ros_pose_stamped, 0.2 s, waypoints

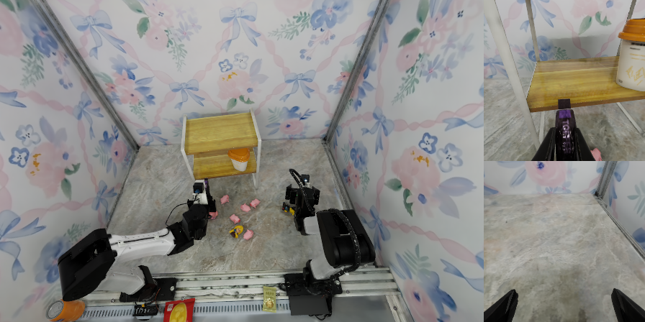R 375 -334 74, 88 -23 -41, -22 -97 7, 92. L 319 89 193, 99 -3 -15, -4 -100 -3, 21. Camera -100 -71 892, 62 1 -78, -3 -100 -3
right_pose: {position: {x: 0.3747, y: -0.3338, z: 0.0740}, orientation: {x: 0.836, y: -0.073, z: 0.536, w: 0.091}}
right_gripper: {position: 0.0916}
left_pose: {position: {x: 0.3190, y: 0.0888, z: 0.1928}, orientation: {x: 0.757, y: -0.025, z: 0.653, w: 0.001}}
left_gripper: {position: 0.0209}

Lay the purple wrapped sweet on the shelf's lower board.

right_pose: {position: {x: 0.3748, y: -0.3338, z: 0.0741}, orientation: {x: 0.836, y: -0.073, z: 0.537, w: 0.091}}
left_pose: {position: {x: 0.3320, y: 0.0907, z: 0.2009}, orientation: {x: 0.749, y: -0.003, z: 0.663, w: 0.000}}
left_gripper: {position: 0.0172}
